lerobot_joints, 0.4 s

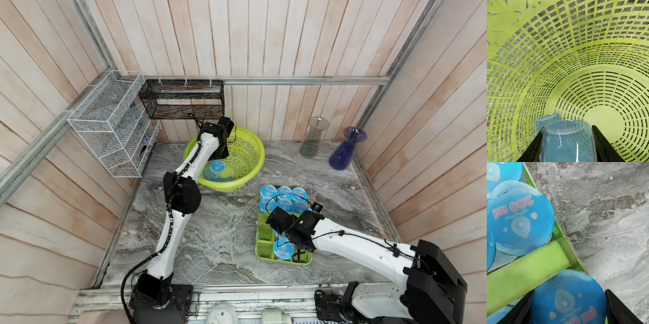R joints 52 85 52 -57 32 86, 214 -175 86, 41 -32 -86, -58 -82 3, 67. L joints -17 149 154 -80 -19 -32, 538 198 110, 32 25 -91, 32 -94 -14, 42. Camera -51 28 799, 63 4 -77, 6 -100 0
{"right_j1.pos": 51.7, "right_j2.pos": 84.7, "right_j3.pos": 52.3, "right_j4.pos": -57.1, "right_j5.pos": 31.8, "right_j6.pos": 86.2, "right_grip.pos": 71, "left_j1.pos": -16.9, "left_j2.pos": 149.3, "left_j3.pos": 154.0, "left_j4.pos": -80.0, "left_j5.pos": -19.3, "left_j6.pos": -31.9, "left_grip.pos": 45}

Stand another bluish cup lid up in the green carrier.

{"right_j1.pos": 53.7, "right_j2.pos": 82.9, "right_j3.pos": 60.9, "right_j4.pos": -67.6, "right_j5.pos": 31.5, "right_j6.pos": 85.3, "right_grip.pos": 71, "left_j1.pos": -16.9, "left_j2.pos": 149.3, "left_j3.pos": 154.0, "left_j4.pos": -80.0, "left_j5.pos": -19.3, "left_j6.pos": -31.9, "left_grip.pos": 0}
